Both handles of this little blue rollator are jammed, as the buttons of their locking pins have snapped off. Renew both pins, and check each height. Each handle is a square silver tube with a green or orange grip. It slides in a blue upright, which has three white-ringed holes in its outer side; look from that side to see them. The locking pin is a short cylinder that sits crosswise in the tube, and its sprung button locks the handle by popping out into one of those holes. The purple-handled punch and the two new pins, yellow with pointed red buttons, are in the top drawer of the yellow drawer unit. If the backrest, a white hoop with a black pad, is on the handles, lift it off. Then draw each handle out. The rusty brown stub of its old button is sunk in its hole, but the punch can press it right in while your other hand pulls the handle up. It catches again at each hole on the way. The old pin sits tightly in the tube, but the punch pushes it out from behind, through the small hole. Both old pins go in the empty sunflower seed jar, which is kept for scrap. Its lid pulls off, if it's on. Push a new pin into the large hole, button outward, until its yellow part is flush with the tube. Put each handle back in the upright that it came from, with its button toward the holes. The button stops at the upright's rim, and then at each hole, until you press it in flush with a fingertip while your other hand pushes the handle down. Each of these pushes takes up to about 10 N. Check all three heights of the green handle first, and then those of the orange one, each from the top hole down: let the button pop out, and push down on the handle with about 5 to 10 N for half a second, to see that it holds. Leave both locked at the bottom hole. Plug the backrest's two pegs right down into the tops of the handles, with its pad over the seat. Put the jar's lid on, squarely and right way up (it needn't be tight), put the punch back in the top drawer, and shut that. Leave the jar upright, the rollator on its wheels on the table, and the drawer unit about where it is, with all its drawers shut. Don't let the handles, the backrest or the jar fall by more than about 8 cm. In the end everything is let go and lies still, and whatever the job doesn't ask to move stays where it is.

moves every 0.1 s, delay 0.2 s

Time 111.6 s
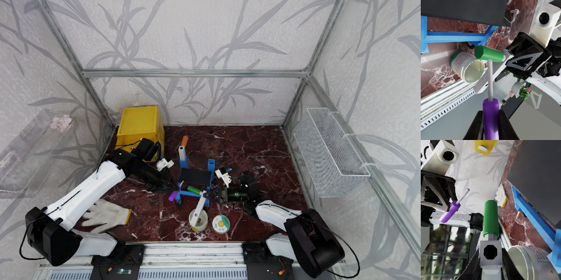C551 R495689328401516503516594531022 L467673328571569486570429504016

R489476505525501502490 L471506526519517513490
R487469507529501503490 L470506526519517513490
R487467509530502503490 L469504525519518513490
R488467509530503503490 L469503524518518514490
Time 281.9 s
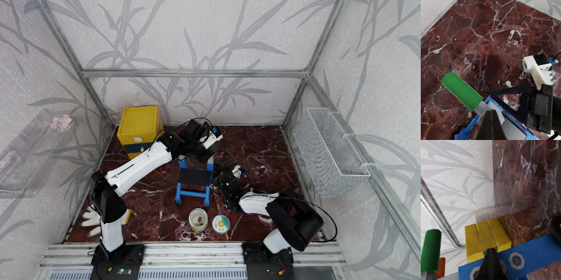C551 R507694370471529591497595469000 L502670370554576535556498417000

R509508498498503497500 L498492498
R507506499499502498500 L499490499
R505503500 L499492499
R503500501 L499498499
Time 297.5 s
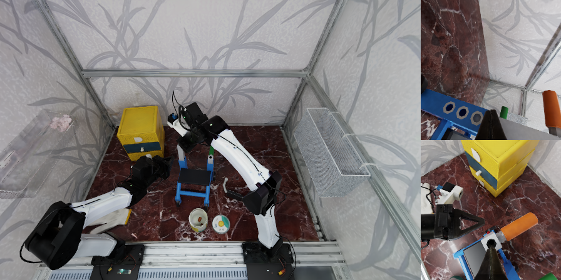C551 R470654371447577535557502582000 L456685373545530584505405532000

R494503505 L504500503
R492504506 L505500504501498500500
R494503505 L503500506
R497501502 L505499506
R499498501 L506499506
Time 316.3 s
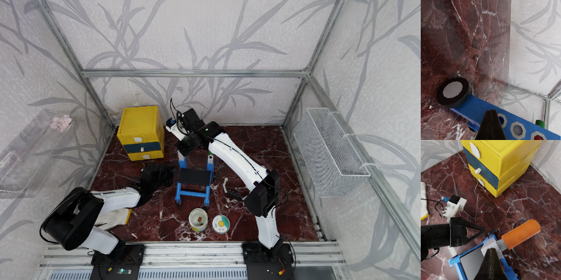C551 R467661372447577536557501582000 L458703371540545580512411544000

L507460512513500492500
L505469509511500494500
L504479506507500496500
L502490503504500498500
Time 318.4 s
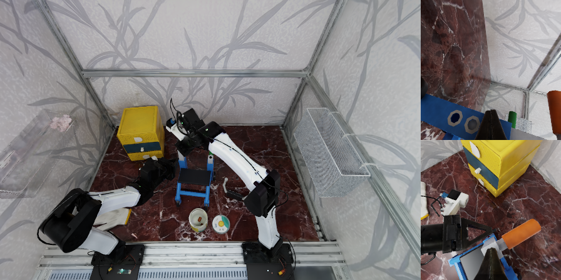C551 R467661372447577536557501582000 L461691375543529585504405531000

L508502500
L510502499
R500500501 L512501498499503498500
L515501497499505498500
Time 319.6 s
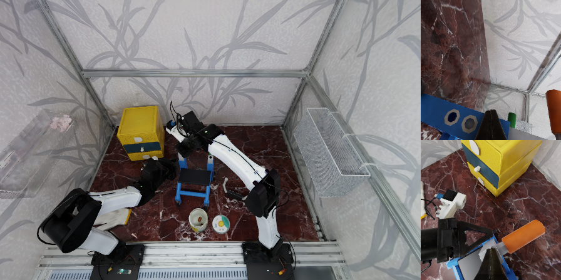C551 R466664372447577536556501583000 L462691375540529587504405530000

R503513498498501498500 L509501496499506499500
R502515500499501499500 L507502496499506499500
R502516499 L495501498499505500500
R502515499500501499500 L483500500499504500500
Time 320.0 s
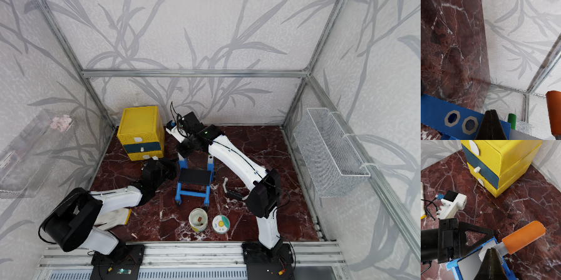C551 R466665372446576536556500583000 L462691376541529587503405531000

R504513497498501498500 L481500500500502500500
R509521494495501495500 L480499500
R513533490490501490500 L481502500500496502500
R517546485486501486500 L481505500500495503500
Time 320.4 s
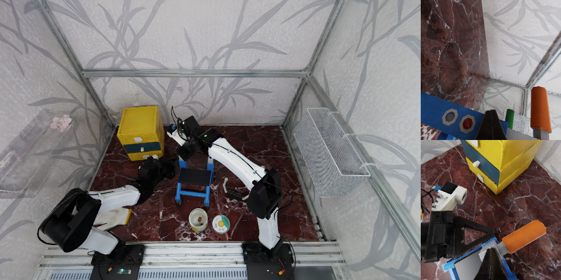C551 R466670372447577535556501583000 L462690376547528583503405531000

R517552483485501485500 L484507500499494503500
R518557483484501484500 L486508500499494503500
R517556484484501484500 L486507500500494503500
R517555485484501484500 L486506500500494503500
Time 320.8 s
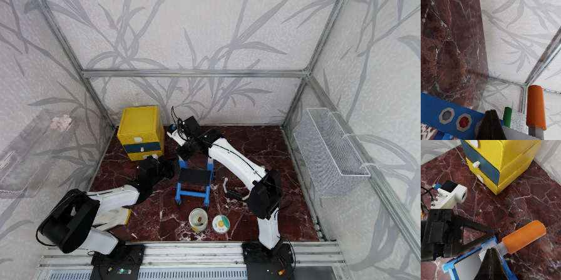C551 R466670372447577536556501583000 L462689376549528583503405530000

R517555484484501484500 L485509501501493502500
R517555484484501484500 L486512502501494502500
R516555485484501484500 L487517501501494502500
R516554486485501485500 L488521501499494503500
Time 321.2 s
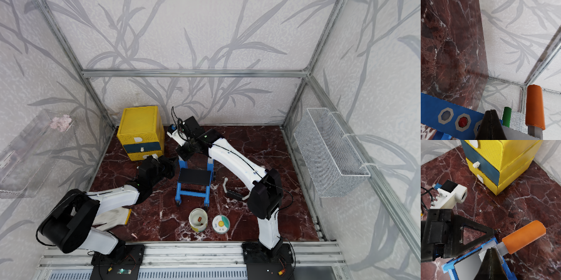C551 R466670372447577536556501583000 L462689376549526583502404529000

R512542489488501488500 L487524500499494503500
R509531493492501492500 L487523500499493503500
R508531493492501492500 L486519500499493503500
R507524494493501493500 L487515499499493503500
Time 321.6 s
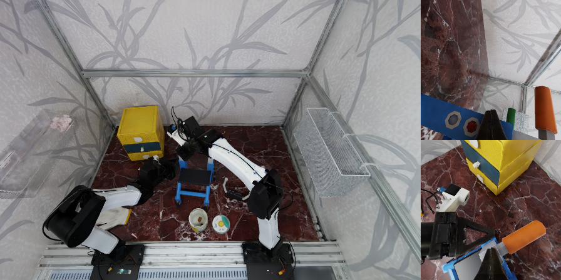C551 R466670372447577536556501583000 L463692376549527583502404529000

R506517494495501495500 L487511499499494503500
R505512496496501496500 L488511499498494503500
R505508497497501497500 L488512499498494503500
R505505497497501497500 L488512499498494503500
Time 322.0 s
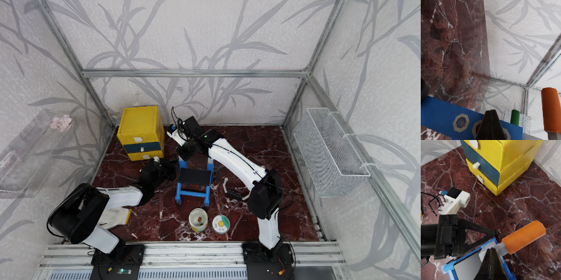C551 R466670372446576536556500583000 L463694376548527584502404529000

R504502497498501498500 L488512499498495503500
R504499497498501498500 L488512499498495503500
R504496498 L488512499498495503500
R504493498 L488512499498495503500
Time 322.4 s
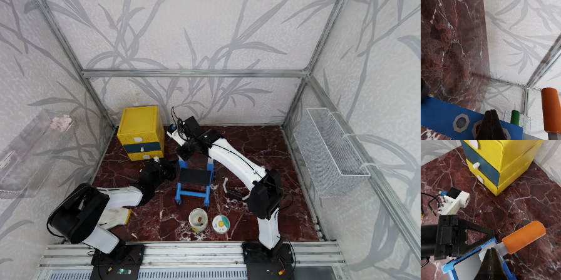C551 R466670372446576536556500583000 L463694376547527584502404529000

R502490500499501499500 L489511499498496503500
R501493501 L491508500499496502500
L493506500499497502500
R501503501 L495504501
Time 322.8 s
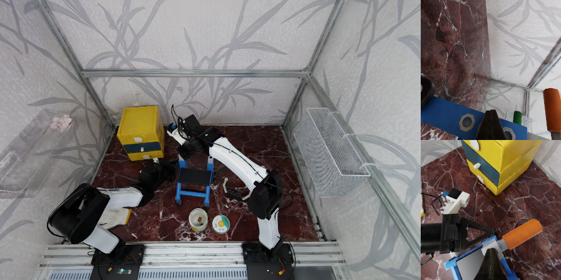C551 R467667372447576536556501583000 L462696375546528584503405530000

R500503501 L497500502
R499502501 L499499501
R499503502
R500503501
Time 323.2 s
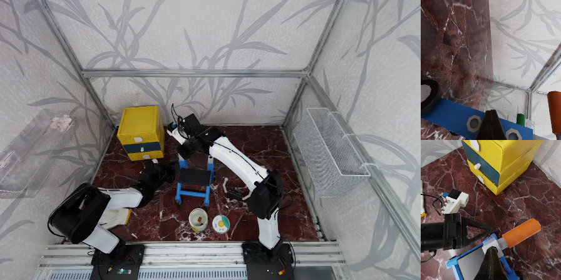C551 R467666372447577536556501583000 L460697375544529585504405531000

R501502501
hold
hold
hold
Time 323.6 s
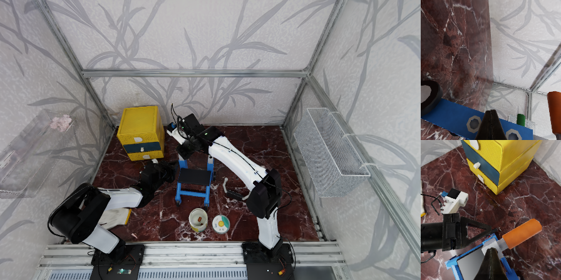C551 R467667372448577535557501582000 L460697375544529585504405531000

L502499501
L504499501
R500500500 L505500501
L506500502
R500499500 L508499501
L509496502
L510494502
L510494503
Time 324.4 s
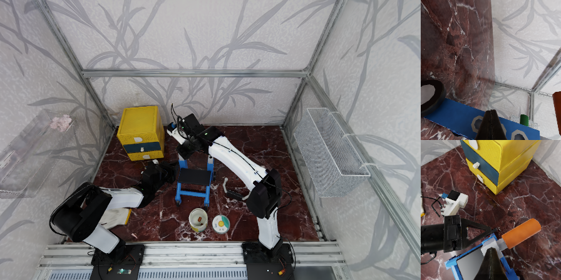C551 R467667372448577535557501582000 L461699375543531585505405532000

L512493501501502498500
R499499501 L514491500501503497500
R499500501501500501500 L513490500501504496500
R499501501 L512489500501504496500
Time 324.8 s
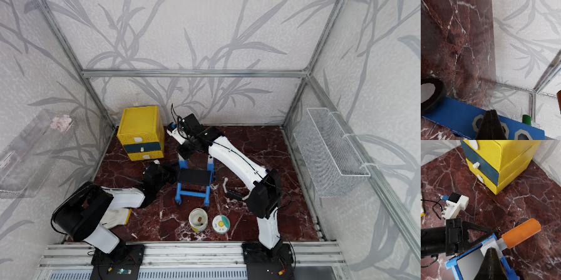C551 R467667372448578535557501582000 L462699375542531585506405532000

R499504501 L512489500501504496500
R499508501 L512490500501504496500
R501511499500500499500 L512490500501504496500
R502511498499500499500 L512489500502504496500
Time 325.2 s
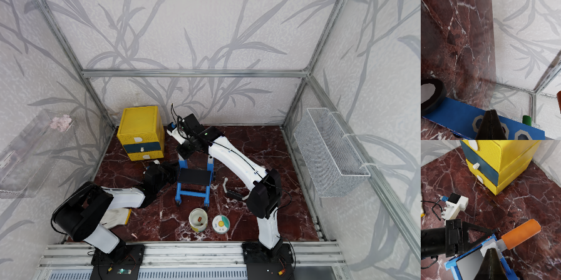C551 R467667372448577536557501582000 L462699375542532585506405532000

R502510498 L511490500502504496500
R503513498498500498500 L511490500502504496500
R503515497499500499500 L509491500502504497500
R502517498 L506491500502504498500
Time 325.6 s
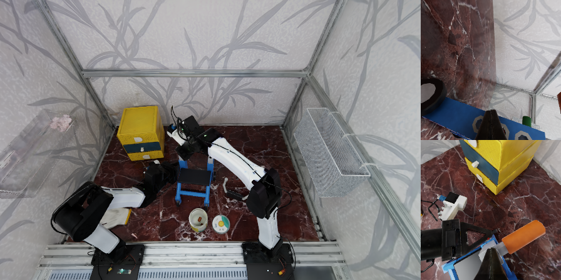C551 R466670373447577536557501582000 L462700375541532585505406533000

R502519498500500499500 L494491502502503498500
R502521497 L482490504502502499500
R506531493495500495500 L480489504503501499500
R510542490491500491500 L480489504504499499500
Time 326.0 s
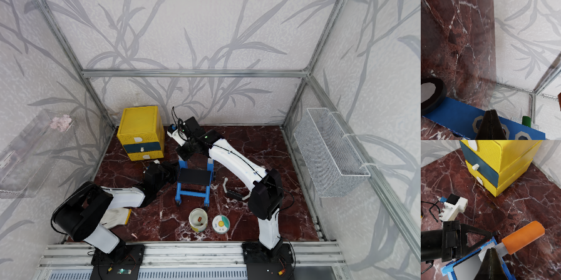C551 R466669373445575538557500582000 L462700375543533584505406534000

R515555486486500487500 L483494502503497501500
R519569481482500483500 L484501502501496502500
R518568481482500483500 L484503501500495503500
R518567481483500483500 L483503502501495503500
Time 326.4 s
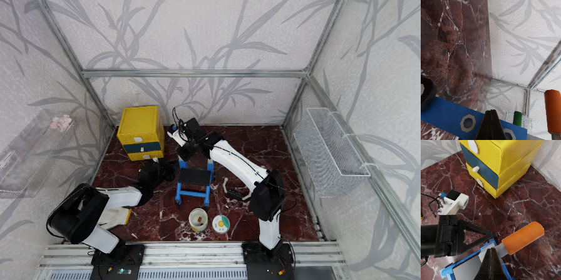C551 R466669373444574539557500582000 L461696376548529583503405531000

R518571481482500482500 L485504502501494503500
R518571481482500482500 L485504502500494503500
R518571481482500482500 L487504500500495502500
R519571481482500482500 L488504500500495502500
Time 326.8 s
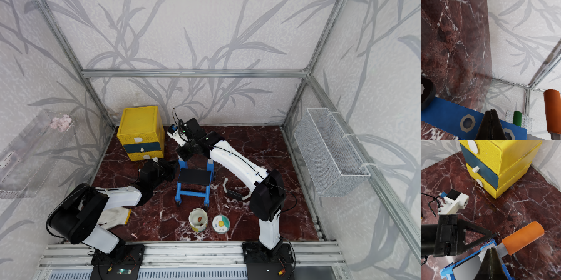C551 R466669373444573539557500582000 L461696376548529583503405531000

R519571481482500482500 L488505500500495502500
R519571481482500482500 L488505500500495502500
R519571481482500482500 L488505500500495502500
R519571481482500482500 L489504500500496502500
R519571481482500482500 L491502501500497502500
R519571481482500482500 L495500501
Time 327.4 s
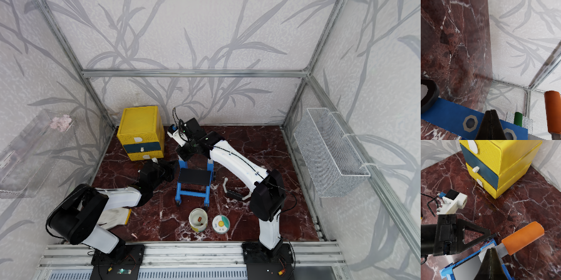C551 R466669373444573539557500582000 L460696375546529584503405531000

R519571481482500482500 L498501500
R519571481482500482500 L500502500
R519571481482500482500 L500503499
R519571481482500482500 L500503499
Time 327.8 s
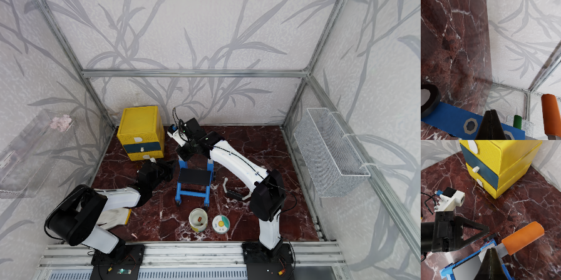C551 R466669373444573539557500582000 L458696376543529585503405531000

R500500500500500500500 L500500500500500500500
hold
R501504499
R501505499
R503502496497500497500 L503501500
R505500494495500495500 L505502500
R506498493494500494500 L507502500
R507496493494499494500 L509503500
R507497493495499495500 L509503500500501499500
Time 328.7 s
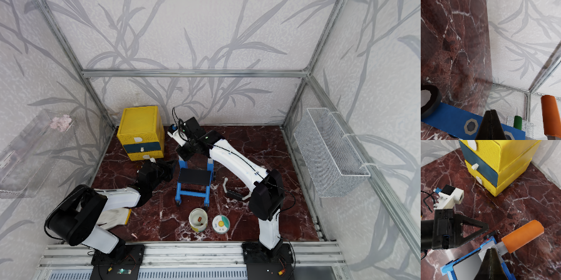C551 R467669372447576537557500582000 L457696376543529586504405530000

R503499496497499498500 L509503500
R499501499500499500500 L507503500499502499500
R497501501 L506502500
R497500502 L507502500
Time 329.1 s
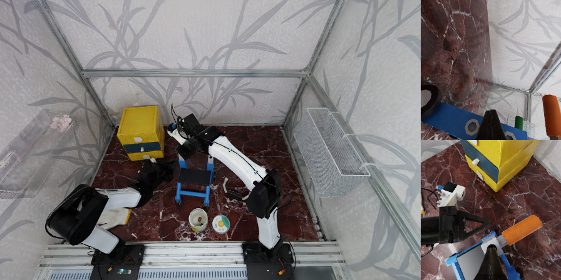C551 R468667371449579534557501582000 L458697376542529586504405530000

R497500502 L506501500
R497500502 L506500500
R497500501 L504497501
R497500502 L503496502
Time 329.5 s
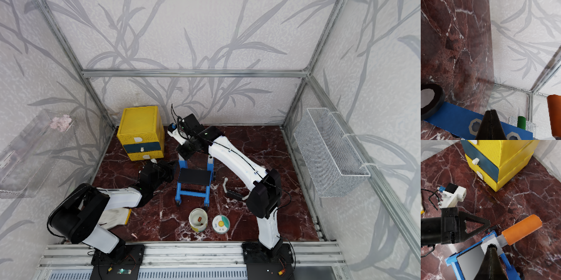C551 R468667371449579534557501582000 L459698375543530585504405532000

R497500502 L502496502
R498501501 L501498501
hold
hold
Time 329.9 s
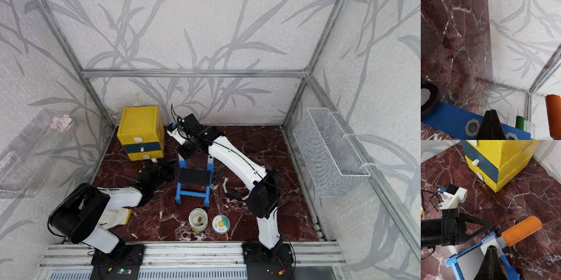C551 R468667372449579535557501582000 L459697376543529585503405531000

R500502499
R500502498
R500501498
hold
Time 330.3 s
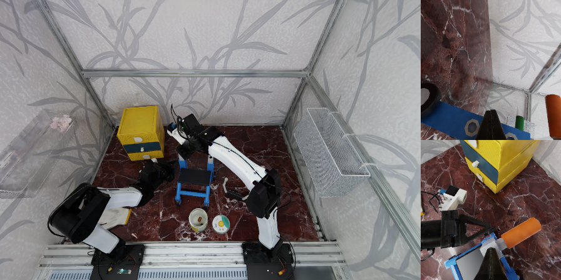C551 R467667372449578535557501582000 L459697376543529585503405531000

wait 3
L504500499
L508501498500499500500
L510501497
L508500499
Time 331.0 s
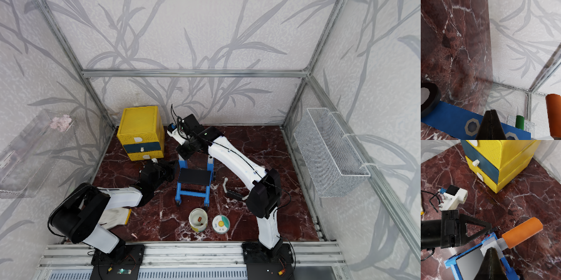C551 R467668372448578535557501582000 L460697376544530585504405531000

R501500500 L505498500
L507498500
L509498499
L511497499501501500500
